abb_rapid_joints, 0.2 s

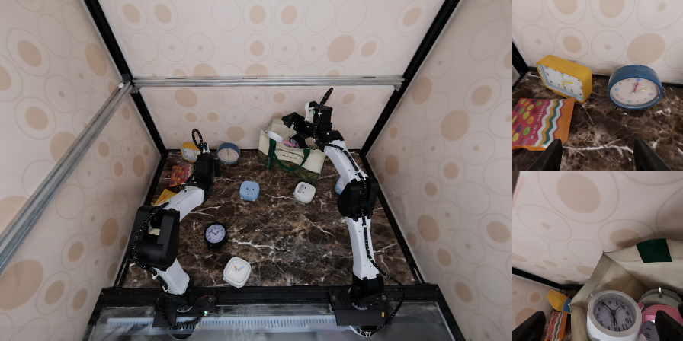R joints 12 140 141 -21 -22 37, 658 -107 276, 77 54 -33, 21 -71 -68, 93. L joints -11 97 60 12 -18 -8, 494 260 190, 90 13 -41, 15 -99 0, 59. Camera -123 68 882, 64 -2 -77, -1 -100 1
T_ROB_R: MoveAbsJ [12.1,140.1,141.1,-21.2,-22.0,37.4], vmax, fine, tool0;
T_ROB_R: g_MoveTo 92.9;
T_ROB_L: MoveAbsJ [-11.0,96.8,59.7,11.5,-17.8,-8.3], vmax, fine, tool0;
T_ROB_L: g_MoveTo 58.7;

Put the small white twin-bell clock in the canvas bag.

T_ROB_R: MoveAbsJ [12.1,125.0,124.6,-20.6,-18.0,18.6], vmax, fine, tool0;
T_ROB_R: g_MoveTo 94.0;
T_ROB_L: g_MoveTo 59.8;
